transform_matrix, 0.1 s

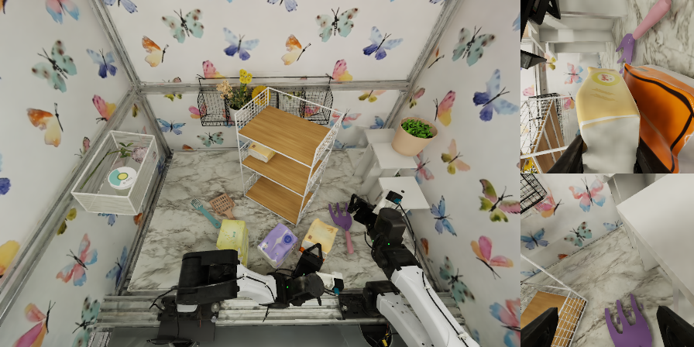R 296 -318 196, 94 -11 -32, -25 -88 -41, 89. L 153 -129 122, 81 -53 -25, -21 13 -97, 38. Camera -118 60 878, 63 0 -77, -1 -100 -1
right matrix: 0.231 -0.245 0.942 0.296 -0.467 -0.877 -0.114 -0.318 0.853 -0.414 -0.317 0.196; gripper: 0.089
left matrix: -0.548 -0.207 0.811 0.153 -0.837 0.132 -0.532 -0.129 0.003 -0.969 -0.245 0.122; gripper: 0.038

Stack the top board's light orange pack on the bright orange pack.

right matrix: 0.230 -0.245 0.942 0.296 -0.467 -0.877 -0.114 -0.318 0.854 -0.414 -0.316 0.196
left matrix: -0.541 -0.208 0.815 0.153 -0.841 0.147 -0.520 -0.127 -0.012 -0.967 -0.254 0.119; gripper: 0.031
